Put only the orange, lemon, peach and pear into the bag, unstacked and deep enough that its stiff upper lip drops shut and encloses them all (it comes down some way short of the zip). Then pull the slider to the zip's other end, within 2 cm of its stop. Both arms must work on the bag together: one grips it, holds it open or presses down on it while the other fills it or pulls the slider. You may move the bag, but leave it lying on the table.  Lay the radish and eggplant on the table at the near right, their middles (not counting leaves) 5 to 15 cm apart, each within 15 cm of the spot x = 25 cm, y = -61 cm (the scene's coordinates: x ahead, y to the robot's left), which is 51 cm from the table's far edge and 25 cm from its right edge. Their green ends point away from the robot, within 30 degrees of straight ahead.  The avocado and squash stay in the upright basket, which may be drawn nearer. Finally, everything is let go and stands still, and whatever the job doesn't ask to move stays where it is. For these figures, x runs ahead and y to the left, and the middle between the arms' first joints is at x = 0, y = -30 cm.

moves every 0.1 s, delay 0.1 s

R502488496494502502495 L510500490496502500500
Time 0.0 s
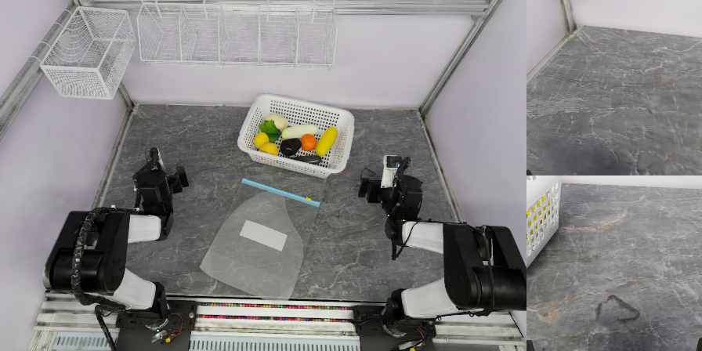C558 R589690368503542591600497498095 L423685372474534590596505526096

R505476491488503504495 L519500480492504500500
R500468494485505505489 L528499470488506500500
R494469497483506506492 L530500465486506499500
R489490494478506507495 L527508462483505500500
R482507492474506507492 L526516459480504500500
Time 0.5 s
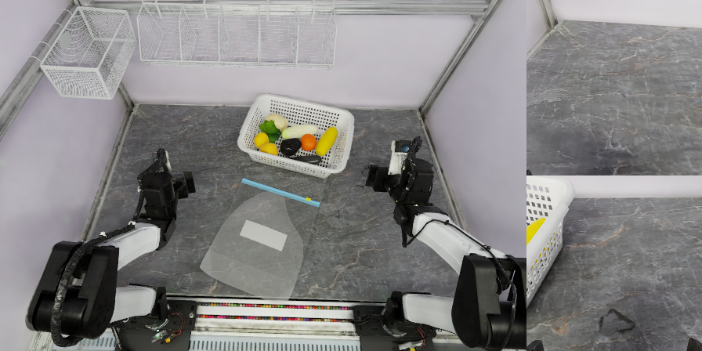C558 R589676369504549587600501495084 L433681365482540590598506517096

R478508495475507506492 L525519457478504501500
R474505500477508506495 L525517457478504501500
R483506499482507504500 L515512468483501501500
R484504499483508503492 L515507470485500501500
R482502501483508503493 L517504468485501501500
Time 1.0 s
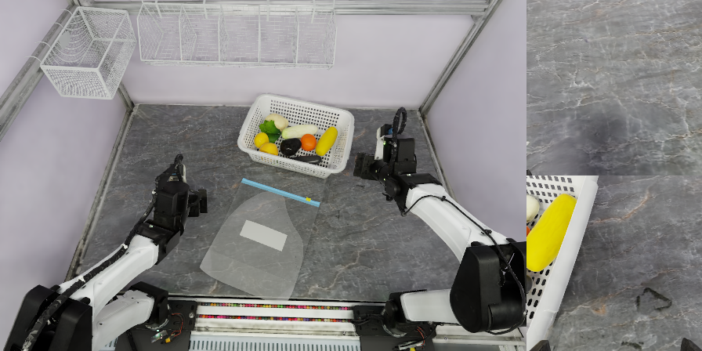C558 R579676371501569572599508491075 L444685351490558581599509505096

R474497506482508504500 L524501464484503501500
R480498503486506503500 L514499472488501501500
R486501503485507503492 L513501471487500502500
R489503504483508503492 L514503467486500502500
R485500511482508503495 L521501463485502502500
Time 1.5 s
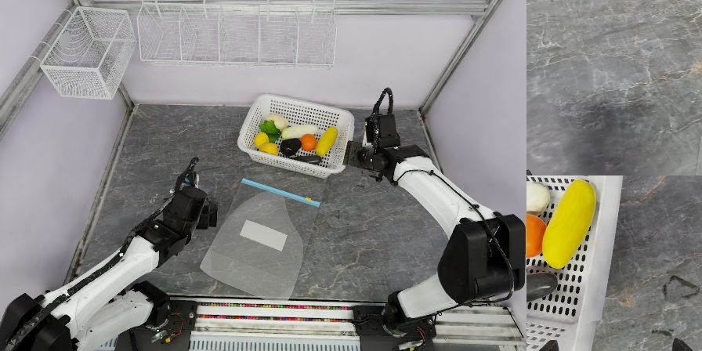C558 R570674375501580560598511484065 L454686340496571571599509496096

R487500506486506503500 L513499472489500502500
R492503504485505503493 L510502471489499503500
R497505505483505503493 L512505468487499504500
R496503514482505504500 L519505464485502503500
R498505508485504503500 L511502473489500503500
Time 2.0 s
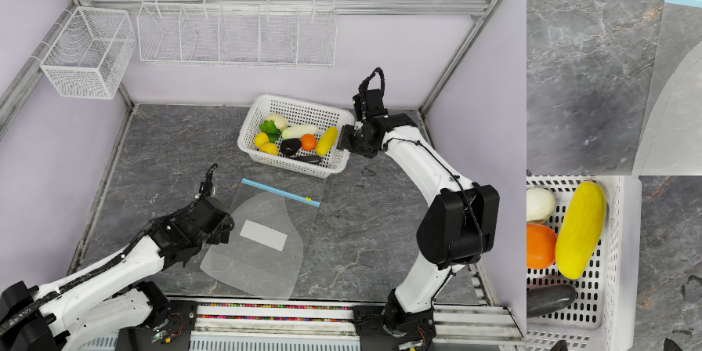C558 R565672384500588548596513477057 L465686328502580559599508486096

R502507496488503502500 L510505473488499503500
R504507487491502501500 L514509469486501503500
R502503489494501501500 L522511463484504502500
R501501494496501501500 L514507472487502502500
R502500495497501501500 L513509472487501502500
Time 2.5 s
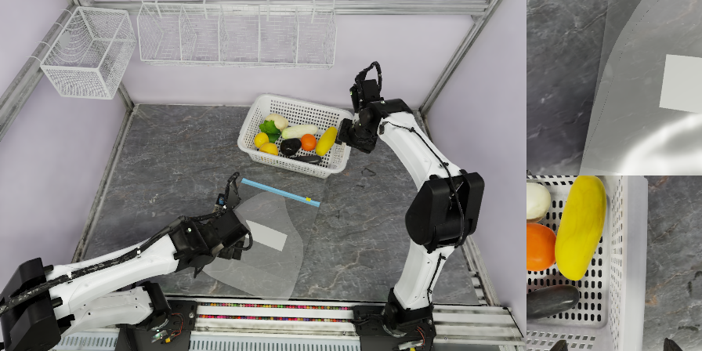C558 R565673385498592540596513474057 L473688317504588547597508478096

R502500496 L515512470485502502500
R502500498 L520515465483504502500
L522517463483505502500
L522517463483505501500
L519515468485504502500
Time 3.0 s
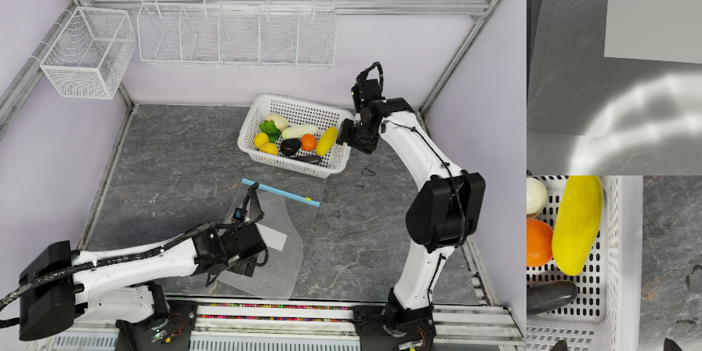C558 R565673384498593538595513472057 L481693308506594533596504471096

L515516473487503501500
L513517479489502501500
L508513485492501501500
L503516490494500501500
L499516493497499502500
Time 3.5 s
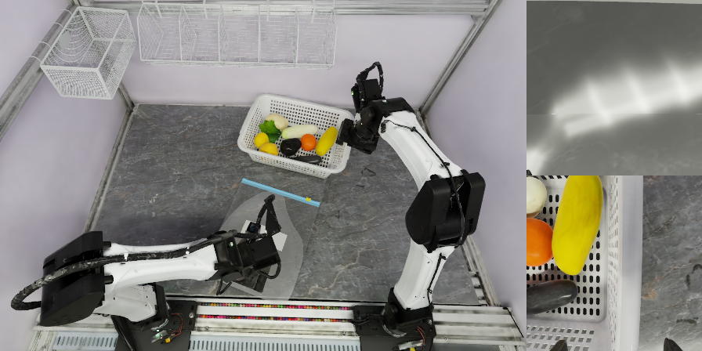C558 R565673384498593537595513472056 L489700298507598518594500465096

L497518493498499502500
L494516493498499504500
L493514495498499504500
L493513496498499503500
L491514495498500504500
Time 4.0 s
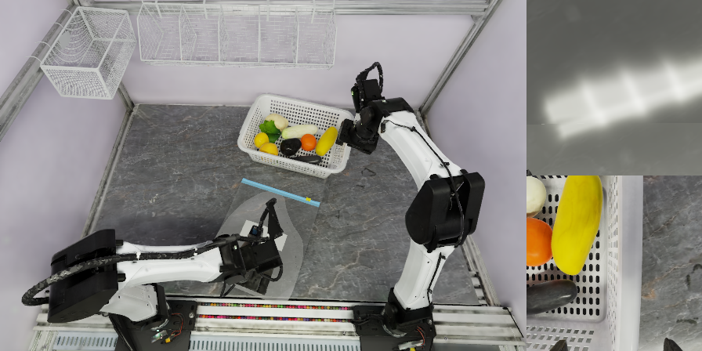C558 R565673384498593537595513472056 L490704297508598517594498465096

L490515495498500504500
L491515496498500504500
L491514496498500504500
L491511496498500504500
L491510496498500504500
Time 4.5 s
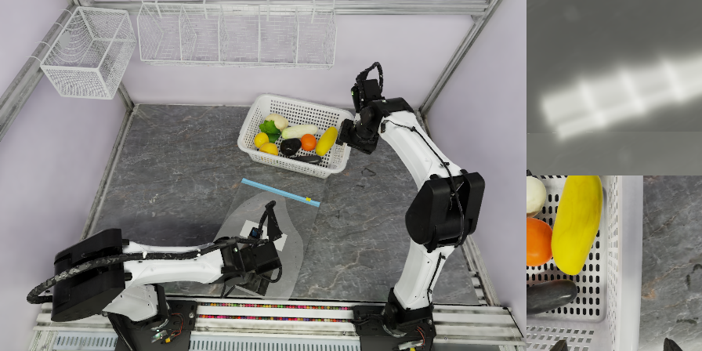C558 R565673384498593537595513472056 L490706297509598517594498465096

L491510496498500504500
L491510496498500504500
L491510496498500504500
L491510496498500504500
L491510496498500504500
L491510496498500504500
L491510496498500504500
L491510496498500504500
L491510496498500504500
L491510496498500504500
L492510495498500504500
L483508495498500504500
L474506495498500504500
L462506494498500505500
L451507492497500507500
L443508491496500509500
L441509489496500509500
L440509488495501510500
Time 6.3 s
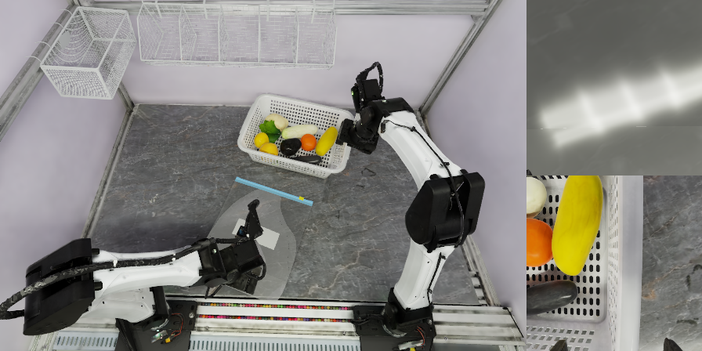C558 R565673384498593537595513472056 L483706298515597520594493466096

L439509486494501511500
L443510484493502512500
L449510483493502511500
L461509483493503510500
L470509484492503510500
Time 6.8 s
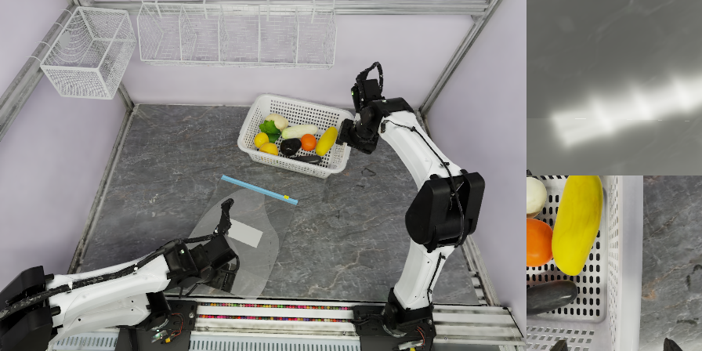C558 R565673384498593537595513472056 L468706299514597522594494467096

L478494484493502509495
L482479487493501508495
L485468493494503507491
L491460503497506503494
L492466513499513501492
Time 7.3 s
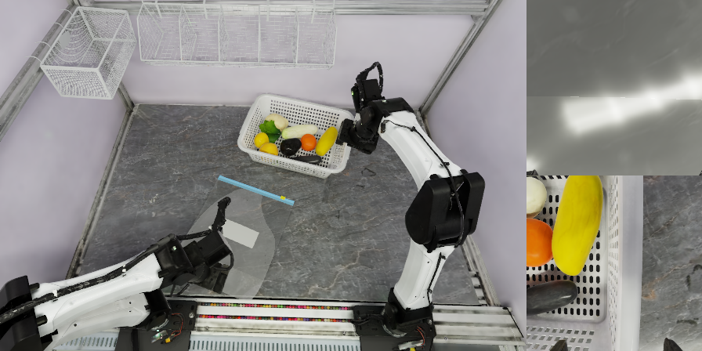C558 R565673384498593537595513472056 L465700298510598518594497465088

L491474517500520500494
L494479521501527498492
L499480524501531496495
L504479528502534495492
L508480530503535494494
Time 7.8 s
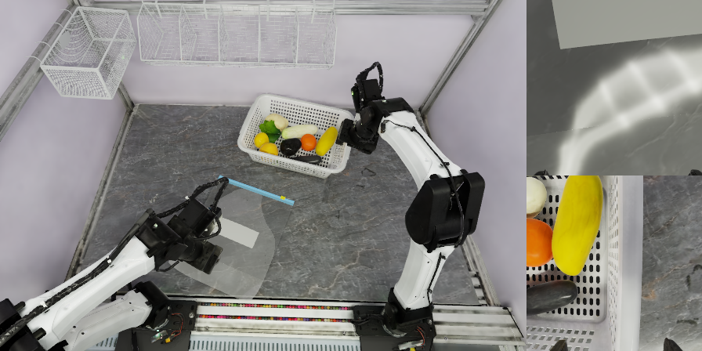C558 R565673384498593537595513472056 L463691309517597519586495449076

L510480531505536492492
L511479531506535491495
L511478533507535489492
L512480534506535489495
L512483533506534489492
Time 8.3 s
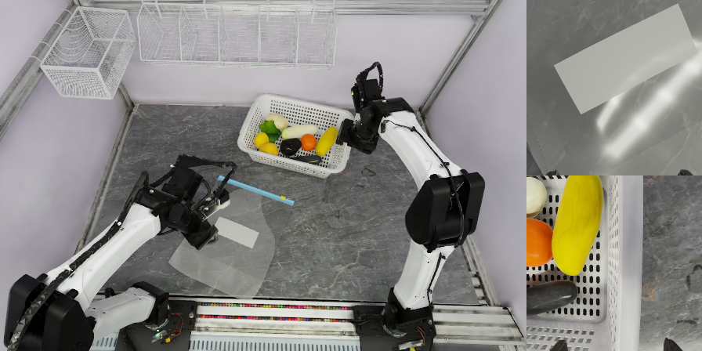C558 R565673384498593537595513472056 L464686323529595512563491423065

L512484532506534489495
L512485531506533488492
L511486531505532488494
L511488529504532488492
L510490528504532489495
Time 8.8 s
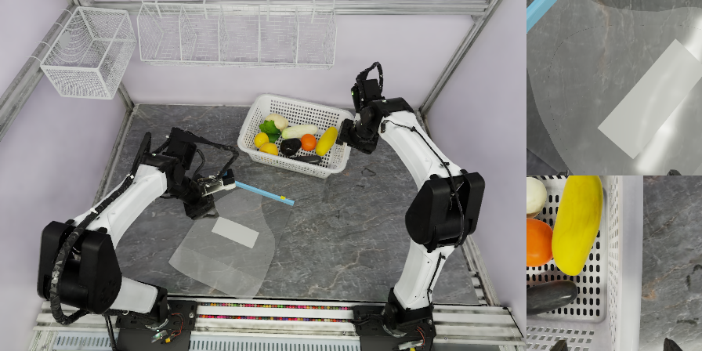C558 R565673384498593537595513472056 L467684339542591505530491405053

L510491527503532488492
L509493525502531488494
L508494522501529488492
L507495515500526489495
L507494509499522490500
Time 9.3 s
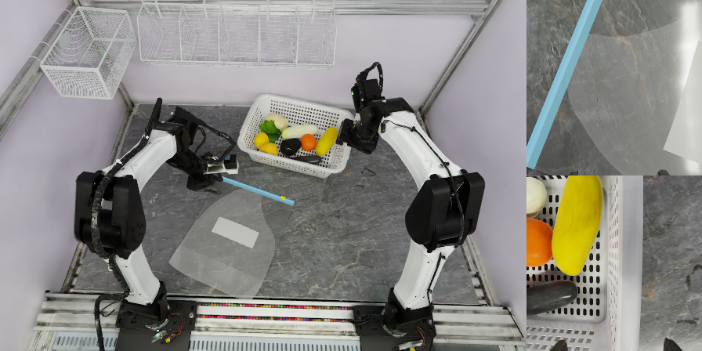C558 R565673384498593537595513472056 L470684356550586494495496400042

L506492499498515492500
L505492497497512492495
L504492496496510493495
L504493500496509493500
L503495499495508494500
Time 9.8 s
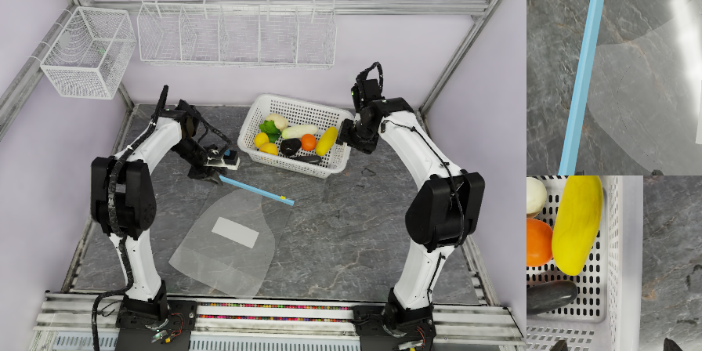C558 R565673384498593537595513472056 L471685361552584488477501403036

L503494496495508494500
L503493496494507494500
L503493496494507494500
L503493495494505494500
L503493491494503494500
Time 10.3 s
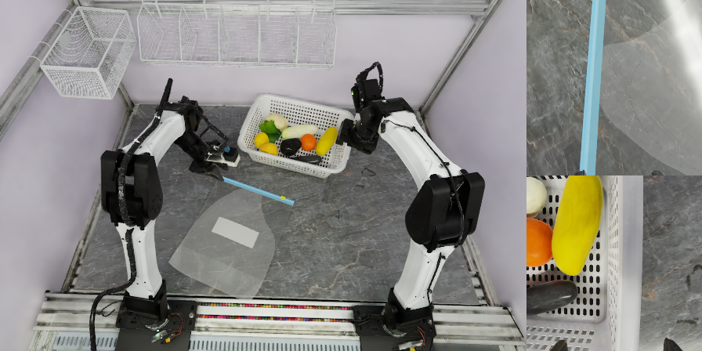C558 R565673384498593537595513472056 L472686366553584484467503406036

L503492488493502495500
L503492488493501495500
L503492489493500495500
L503493489493499496500
L502494491494499496500
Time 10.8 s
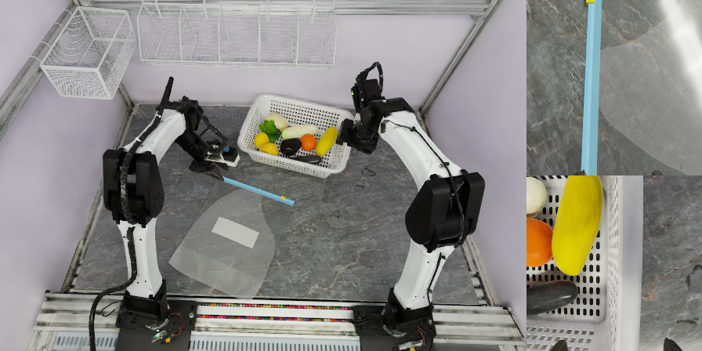C558 R565673384498593537595513472056 L472685366554583482464503407036

L501495493495500498500
L500497495497500499500
L500499497
L500500498
hold
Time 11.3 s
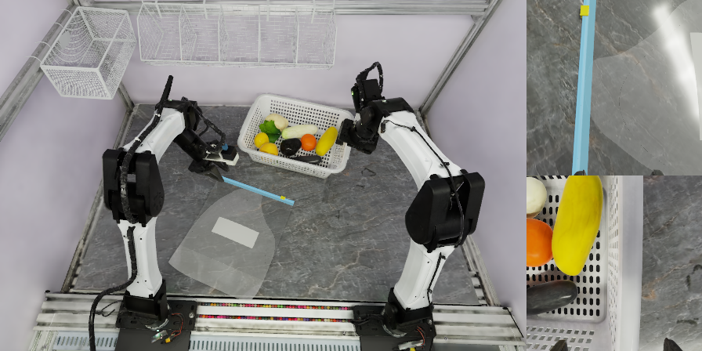C558 R565673384498593537595513472056 L472684364556580478465499406036

hold
hold
R500513499500500499495 L502511507
R501527499500500499495 L505522514
R502534498 L508533523501501500495
R501529500 L510538529502502500495
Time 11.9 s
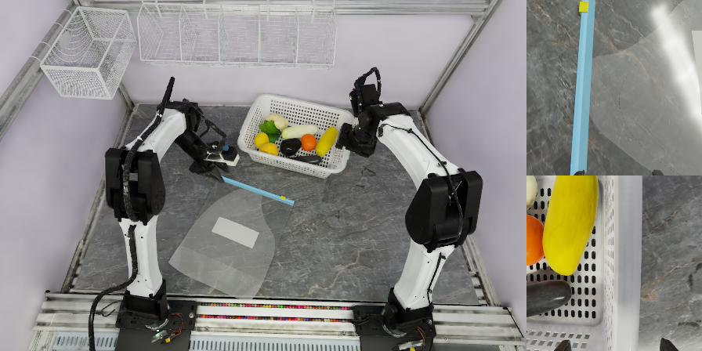C558 R565679383498594535595512472052 L472687365556580477465497406035

R500516505504499500500 L510530527503502500500
R500516507504499501500 L511525523504502500500
R500518506504499500500 L511521518504502500500
R500516504 L510516514504502500500
R499510503 L509517509503501500500
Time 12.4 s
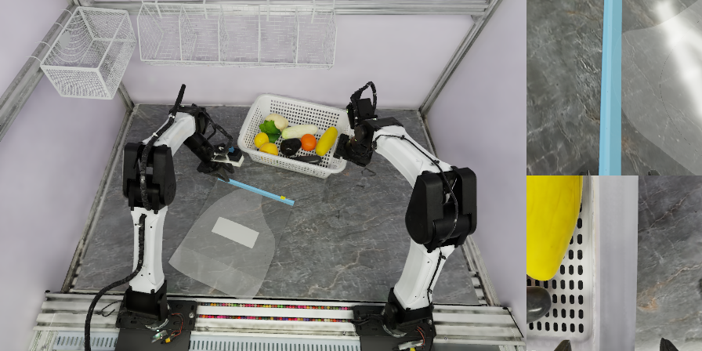C558 R566689383499593536595512472052 L474699372556580476464497407032

R499503504 L509516506
R499501503 L509516504
R500502501 L508514501
R500503499 L508514500
R500503499 L507514501
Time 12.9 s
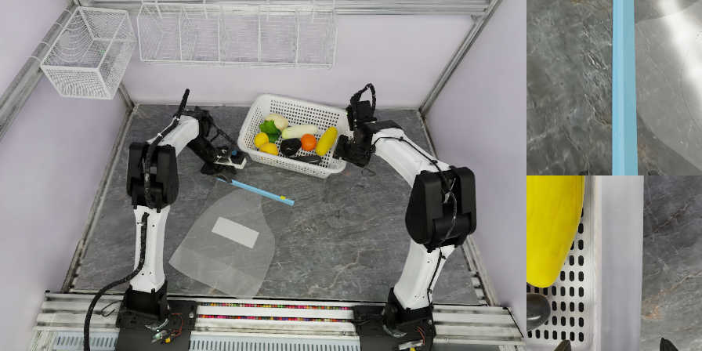C558 R566690384498592538595513472052 L476703374556580477463499407032

R500503498 L507514500
L508515499
L508515499
L508514499
L506511500
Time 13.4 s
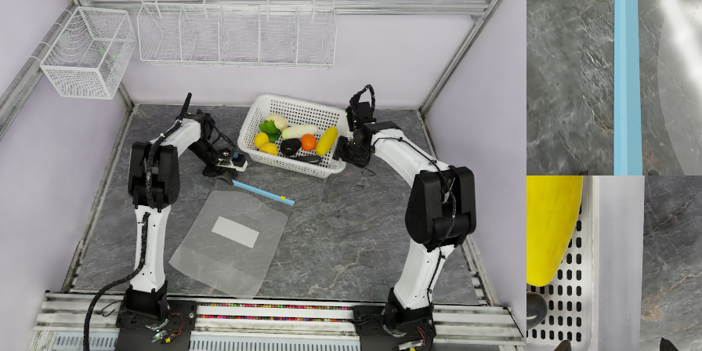C558 R566691384498593538595513473052 L477707374556580478463500407032

L506509500
L505509499
L505509499
L505509499
L505509499
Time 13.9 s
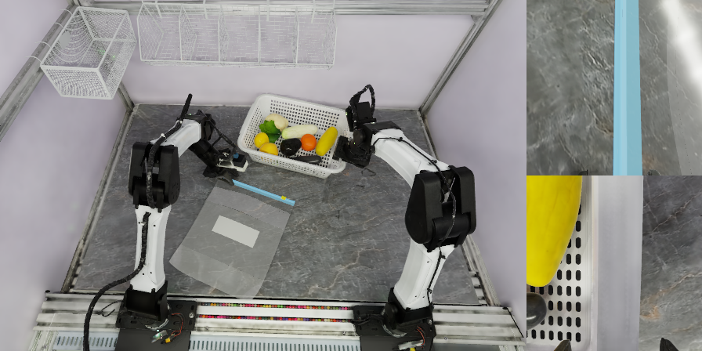C558 R566691384499593538595513473052 L477707374557579478464500407032

L504508500
L502508500
L501508499
L499508499
L498508499
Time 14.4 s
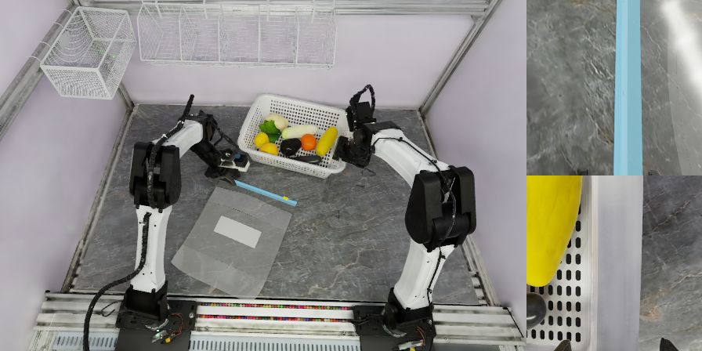C558 R566691384499593538595513473052 L479707374557579478464500407032

L498507499
L498507499
L497508499
L497507499
L498507499
L497507499500501503500
L497505499
L497503499
R500499500499500501460 L497503499500501503468
R500499500499501501460 L497503499500501503468
R500499500500500501466 L496504501501501503487
R501500499499500499482 L495504500500501503500
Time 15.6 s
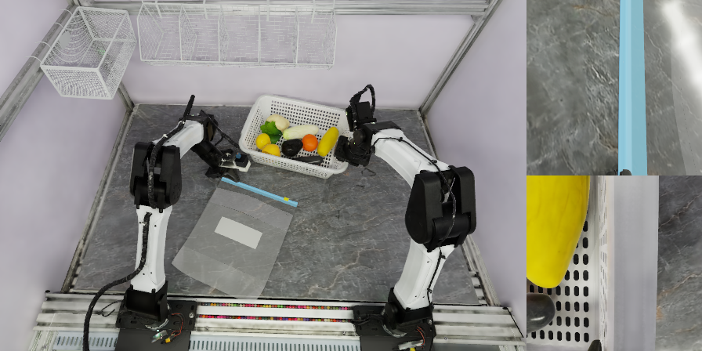C558 R565691384497592538595514472018 L479707374558578478464500407003

R501500499499499498483 L495504500500501503500
R503500499499499498483 L495503500500501503500
R503500499 L495504500500501503498
R503500499 L495503500
R502501499 L496503500
R502501499 L496503500
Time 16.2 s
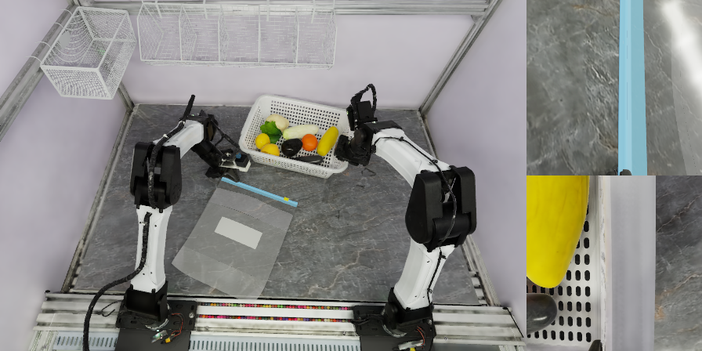C558 R565690384496592538595515472018 L479707374558579477464500407003

R503502499 L496503500
R503503498 L496503500
R502503498 L497503500
R502503498 L497502500
R502503498 L497502500
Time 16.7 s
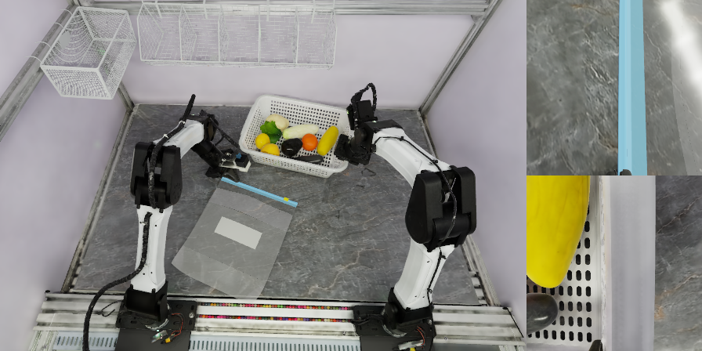C558 R565690384496592538595515472017 L479707374557579477463500407003

R503503498 L497502500
R502503498 L498502500
R502503498 L498502500
R502503498 L498503500
R502503498 L498502500
R502503498 L499502500
R502503499 L499502500
R502503499 L499502500
R502503499 L499502500
R502503499 L499502500
R502503499 L499502500
R502503498 L503494500
R502503498 L506485499
R505502498 L512472499503501499498
R509500498 L519459499507501496498
R508500498 L518460499507500495498
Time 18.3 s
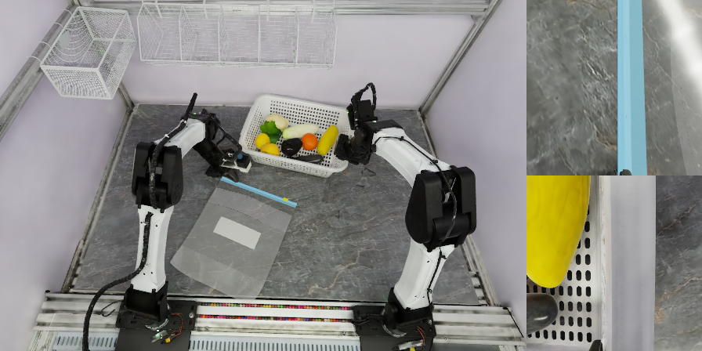C558 R565689385496592539595515473017 L479707373553581477461499408003

R515500496 L522450499511500492498
R521500494 L525439501515500488498
R530501491 L525429502519499486498
R527499491 L524433504517498485498
R532496488499502497490 L524431503518499484498
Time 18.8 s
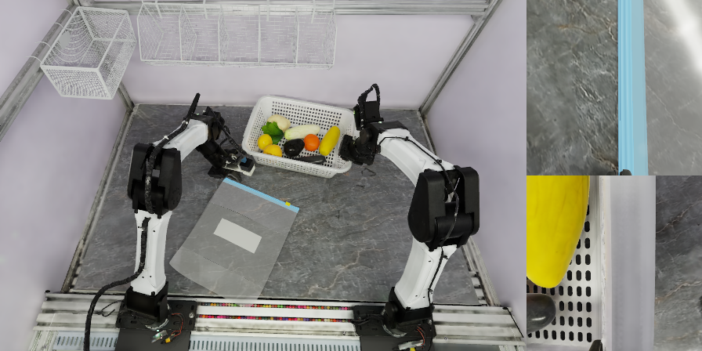C558 R568690385494592539595517475017 L481703371551584481458505410003

R536496488499502497490 L523432501518499483498
R541496486500502497490 L523430496519500482498
R545496485500503497490 L524424494521500480498
R534496488500503497490 L523432497517500481498
R533496490500503497490 L523432496517501480498
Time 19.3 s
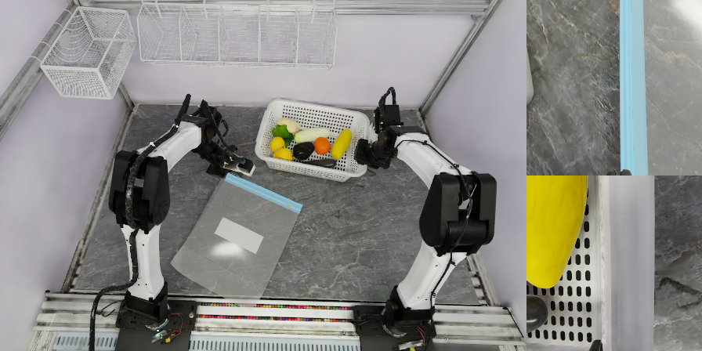C558 R580690381493592538596516477017 L483691369555584496457524413003

R534496490500503497490 L522433494518502479498
R541496488500503497490 L521430487519502479498
R545496487500504497490 L521424484522503478498
R534496489500504497490 L521430490518503479498
R532496489500504497490 L521433489518504478498
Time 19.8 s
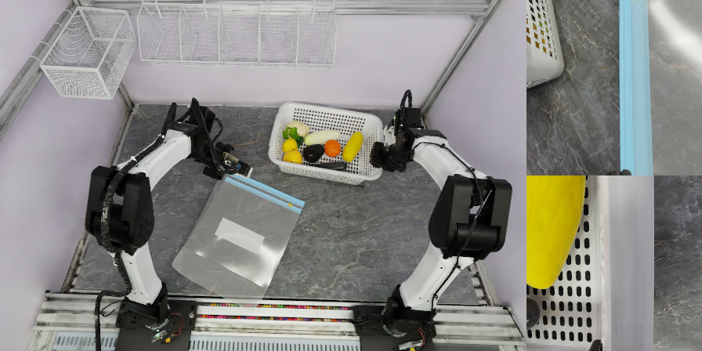C558 R591690378493592538596517478017 L483681365560580510459541418003

R530496490500504497490 L518436486518504478498
R533496489500504497490 L515435478520505478498
R531496490500505497490 L512428476523505478498
R527496491500505497490 L511425477525506477498
R520496493500505497490 L509428476524506477498
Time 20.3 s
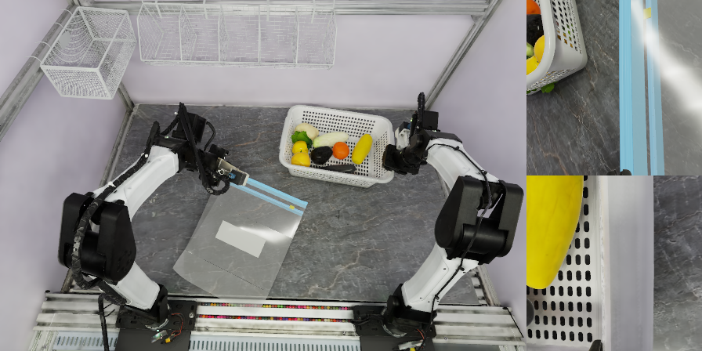C558 R598690376492592538596517479017 L483673359566572522462557427003

R516496494500505497490 L506432474524506478498
R513496494500506497529 L505435472524507479498
R512496495500506497529 L505436470525508479498
R510487496500514499523 L505438469525508479498
R500470507505521506500 L504440468525509480498
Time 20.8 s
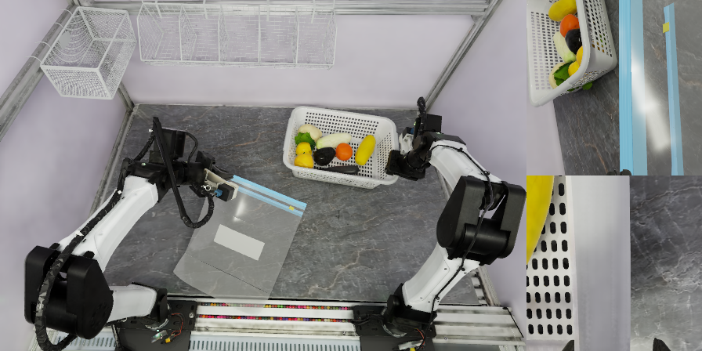C558 R604693372500595531597507479044 L479663351573558536470574440003

R496461511507527509500 L504443467525510480498
R492453515508530511500 L505446466525510481498
R488452519510532511500 L505449465525511482498
R482454519511532512500 L504451463525511482498
R474462519510532513500 L503453460525512483498
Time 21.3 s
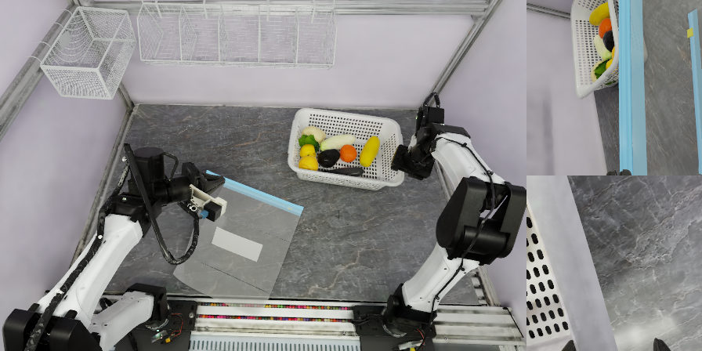C558 R607687370511596525589502454045 L475656343578541548479589459003

R470468518510533514500 L502456456525512483498
R467474520510534514500 L503457454524513485498
R464481520509534514500 L503460453523514486498
R462485520509534514500 L507464461518514488498
R459486521510534515500 L510468470513514491498
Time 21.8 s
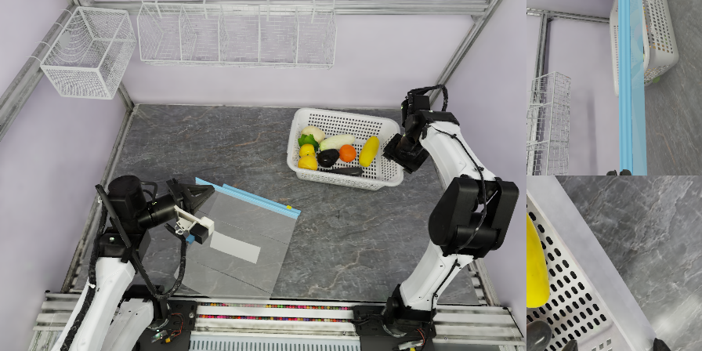C558 R602681372519596521571501429045 L470651334581520556490597479003

R456487521510534516500 L513470477510514493498
R456488520509535516500 L511473480509513494498
R459487519509536514500 L510474480509512495498
R460487517509536514500 L510475481508511495498
R468487513509529513500 L509478482507510496498
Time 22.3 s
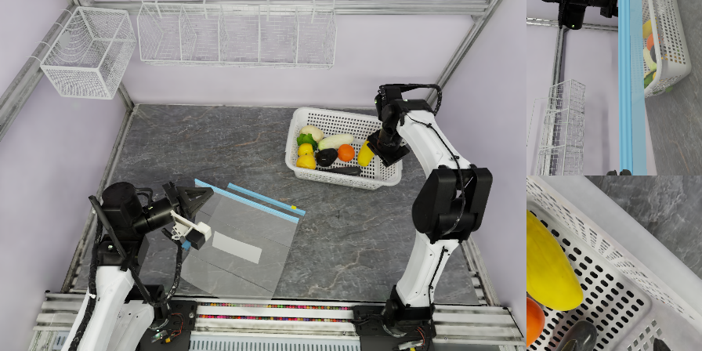C558 R592681376522596516548503413045 L471648331583515554493598484003

R470488511508527513500 L508484485505509497498
R472487511508526513500 L507490489503507498498
R470487513508525512500 L505494492501505499498
R471489511508520512500 L503496495501503499498
R473490509508519512500 L502498497
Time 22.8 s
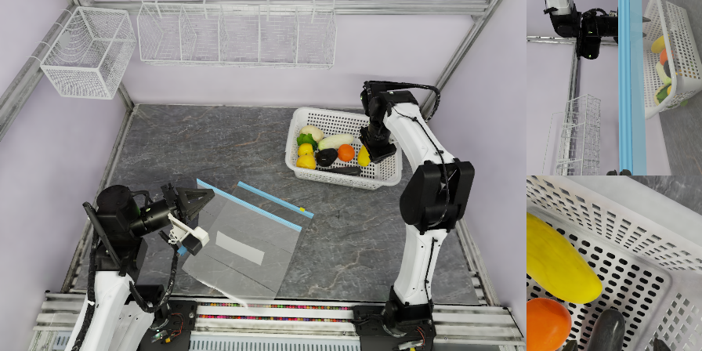C558 R585681379525596511524505403045 L473643327587509548495599490003

R475490509508518512500
R474489511508518512500
R473489512508518512500
R472490510507518511500
R474490509507516511500
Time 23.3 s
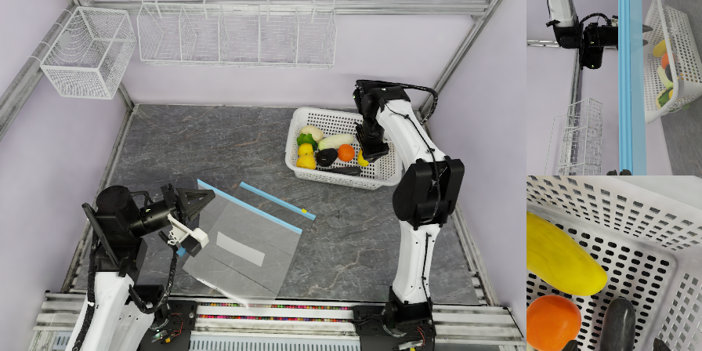C558 R582681380525596509513506401045 L473643327588508547496599491003

R477491507507514511500
R480490506507511511500
R482490507508510511500 L499501501
R482490508508509511500
R481490509508508511500
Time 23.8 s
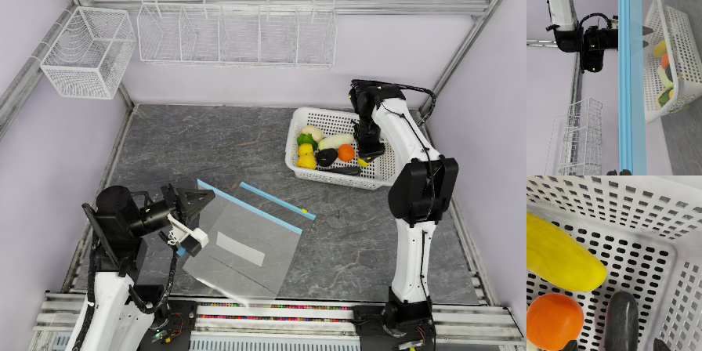C558 R580681380526596507506505400045 L473642327588508547496599491003

R482490508508507510500
R483491507507506510500
R487494505505504508500
R492493503503503506500
R496493501502501503500
